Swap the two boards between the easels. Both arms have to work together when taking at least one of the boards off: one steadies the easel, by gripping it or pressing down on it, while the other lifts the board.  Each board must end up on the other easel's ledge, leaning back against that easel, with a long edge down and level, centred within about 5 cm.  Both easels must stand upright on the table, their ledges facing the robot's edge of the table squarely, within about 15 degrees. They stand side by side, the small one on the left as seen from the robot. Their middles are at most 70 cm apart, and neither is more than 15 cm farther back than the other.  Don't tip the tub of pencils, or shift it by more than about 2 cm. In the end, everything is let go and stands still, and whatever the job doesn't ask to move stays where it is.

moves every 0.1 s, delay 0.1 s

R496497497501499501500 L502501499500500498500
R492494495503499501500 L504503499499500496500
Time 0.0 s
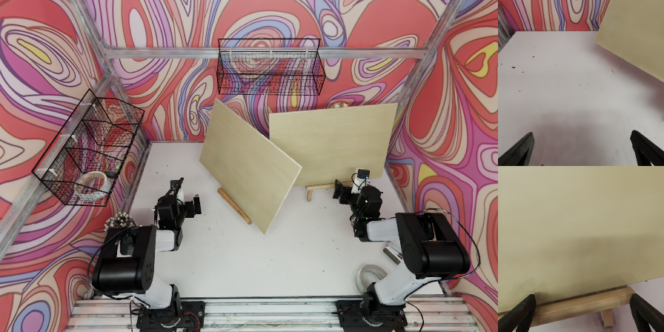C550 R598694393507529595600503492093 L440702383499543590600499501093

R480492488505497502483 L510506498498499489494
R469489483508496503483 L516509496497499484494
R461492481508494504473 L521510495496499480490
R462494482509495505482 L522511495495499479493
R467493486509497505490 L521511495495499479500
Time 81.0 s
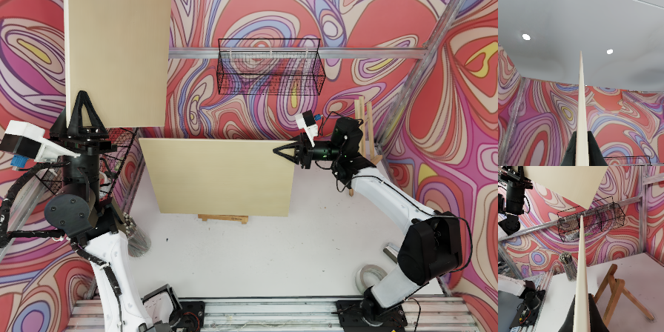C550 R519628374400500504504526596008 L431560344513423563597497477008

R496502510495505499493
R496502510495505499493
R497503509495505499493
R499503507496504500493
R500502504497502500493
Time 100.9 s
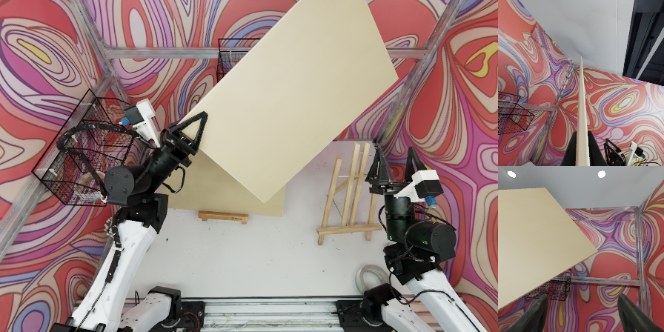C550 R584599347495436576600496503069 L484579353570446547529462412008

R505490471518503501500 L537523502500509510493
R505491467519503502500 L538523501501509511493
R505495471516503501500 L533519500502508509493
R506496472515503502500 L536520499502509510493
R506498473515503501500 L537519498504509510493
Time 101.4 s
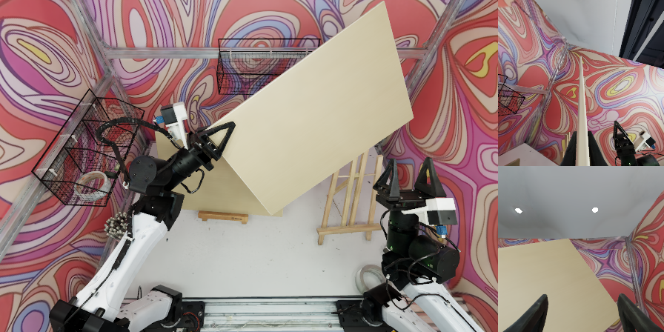C550 R586594334498419559600499501069 L497588355580456541524461411008

R503501478511502501500 L533514495505508509493
R502503484508503500500 L535513494505509509493
R500504489506502499500 L536511492506510509493
R499507496503503498500 L532506490507509507493
R497509502499502497500 L534510489507510508493
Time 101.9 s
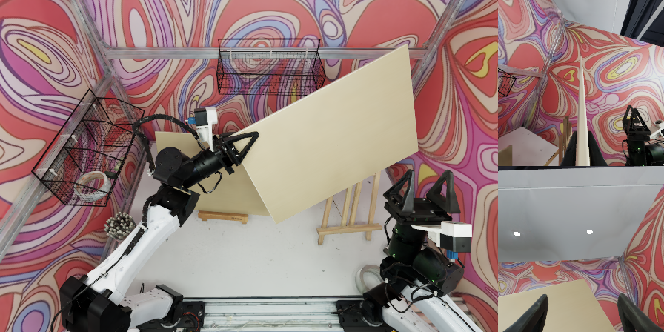C550 R589591324503410544600503501069 L511597357588467535521461410008

R496510507497502497500 L535512489507510508493
R495511510496502497500 L531509489507510507493
R494512512495502497500 L533511488507510507493
R493513513494502496500 L535512488507511508493
R494511513494501496500 L530506487508510506493
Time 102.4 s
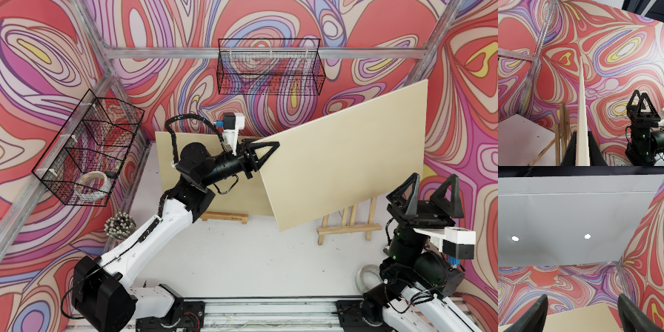C550 R589592323503410543600503500069 L523606357593477528518462409008

R495508510496501497500 L532508487508511506493
R497505508497500498500 L533510486508511506493
R497503505 L528505486508510504493
R499501502 L528507485508511505493
L526506486508510504493
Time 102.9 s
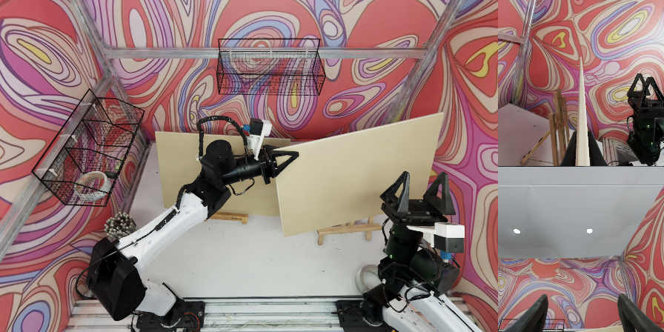C550 R588594326501412547600501499069 L535615356597487521515463408008

L522501486509510503493
L521501485508510502493
L519500484508509501493
L518497485508509500493
L514494485508509499493
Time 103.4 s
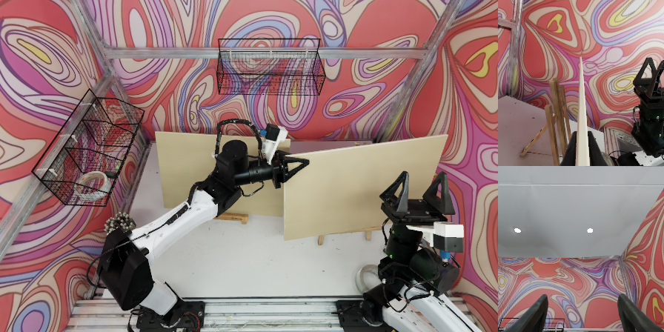C550 R587594326500412547600500499069 L542621356598494517514465407008

L511492486507509499493
L510490486507509498493
L511490485508509498493
L512491484507509498493
L509490484507509498493
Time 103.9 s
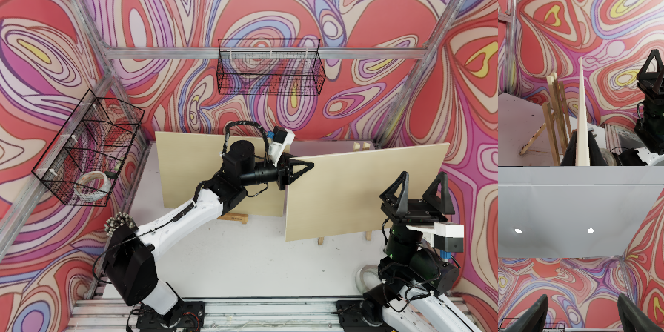C550 R587594326500412547600500500069 L545623356599497516514466407008

L509490485507509498493
L509490486507509497493
L508488485507509497493
L507488485507509496493
L506485485507509496493
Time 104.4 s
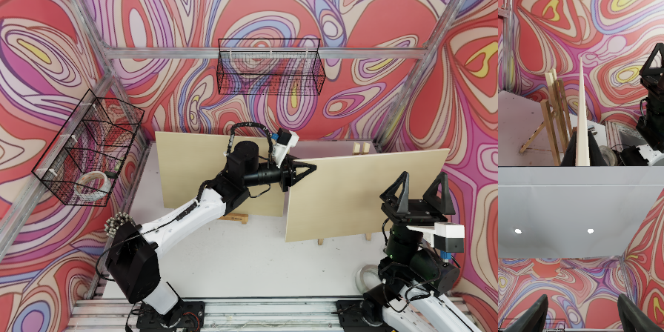C550 R587594326500411547600500500069 L547625356599499515514467407008

L505484485507509495493
L505484485507509495493
L504484484507508496493
L504484485506508496493
L503486487506507496493
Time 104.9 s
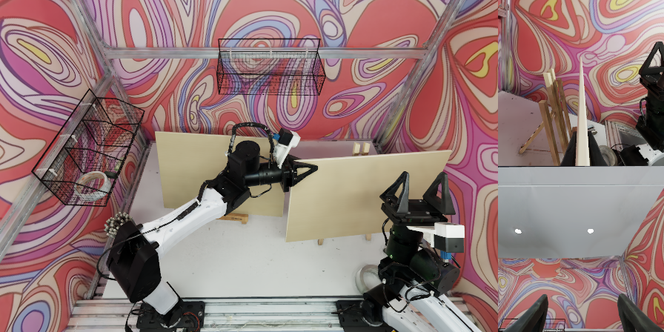C550 R587594326500411547600500500069 L548624354599498513512468406008

L501489491504505496493
L500494495503503498493
hold
L500502501
L500503502
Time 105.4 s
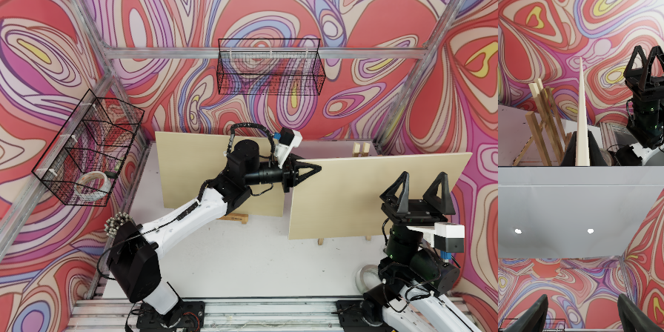C550 R587594326500411547600500500069 L548621351600494507505472404008

L500503503
L500503503
L500503502
L500503502
L500502502
L500502502
L500502502
L500502502
L500502501
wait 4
